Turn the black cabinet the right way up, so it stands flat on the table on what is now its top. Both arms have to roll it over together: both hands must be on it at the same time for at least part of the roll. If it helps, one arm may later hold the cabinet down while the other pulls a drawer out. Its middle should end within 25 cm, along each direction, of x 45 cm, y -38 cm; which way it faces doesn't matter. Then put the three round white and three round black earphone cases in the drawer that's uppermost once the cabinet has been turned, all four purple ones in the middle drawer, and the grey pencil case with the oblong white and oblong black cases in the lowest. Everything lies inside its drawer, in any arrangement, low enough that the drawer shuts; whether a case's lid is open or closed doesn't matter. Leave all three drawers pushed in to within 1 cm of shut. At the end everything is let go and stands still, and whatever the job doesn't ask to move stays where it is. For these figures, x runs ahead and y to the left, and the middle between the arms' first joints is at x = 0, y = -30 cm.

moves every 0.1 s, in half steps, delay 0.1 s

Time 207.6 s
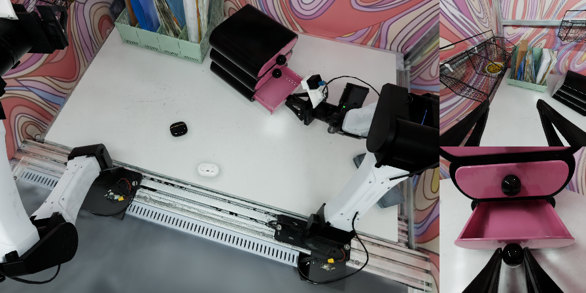C567 R559668364433542561569505572030 L416578354504528596600500496072

R565502429477496465490
R560502435478496467490
R555500438480496468490
R550500444483496470490
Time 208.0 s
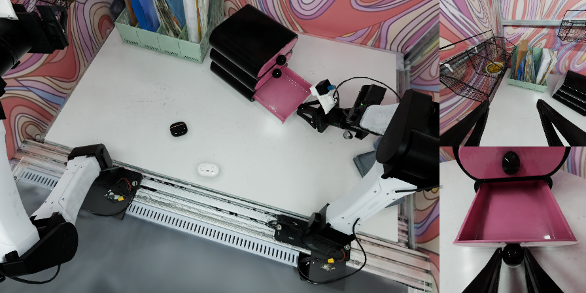C567 R566668357437554556569506572030 L416578354504528596600500496072

R540498453486496475490
R532496461492496481490
R521496473496496485490
R515494479498498486490
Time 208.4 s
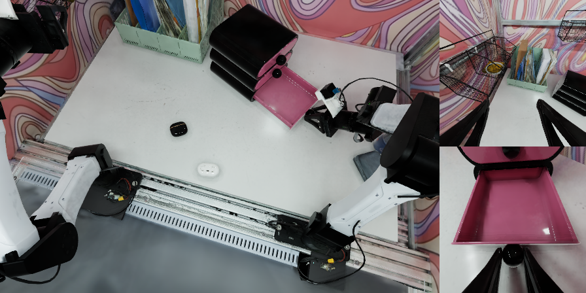C567 R571669352440561552569505572030 L416578354504528596600500496072

R512494484500498487490
R512494484500498487490
R512494484500498487527
R512494484500498487527
